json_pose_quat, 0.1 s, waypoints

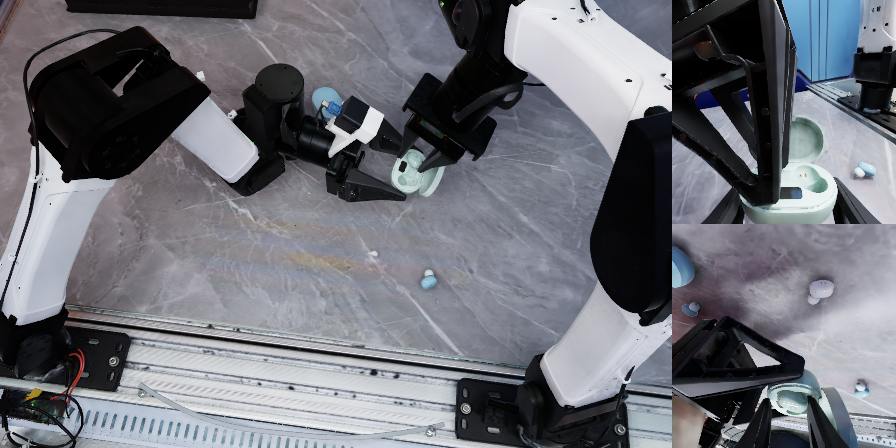R 279 -123 109, -13 35 -93, -39 -88 -28, 25. L 272 -112 79, -25 -97 -1, -96 25 -9, 58. Camera -99 -70 701, 42 5 -91, 13 -99 0
{"right": {"position": [0.279, -0.123, 0.109], "rotation": [0.164, -0.964, 0.184, 0.096], "gripper": 0.025}, "left": {"position": [0.272, -0.112, 0.079], "rotation": [0.538, 0.408, -0.581, 0.454], "gripper": 0.058}}

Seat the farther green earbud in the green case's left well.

{"right": {"position": [0.265, -0.138, 0.138], "rotation": [0.156, -0.966, 0.186, 0.090]}, "left": {"position": [0.272, -0.111, 0.078], "rotation": [0.535, 0.413, -0.578, 0.456], "gripper": 0.046}}
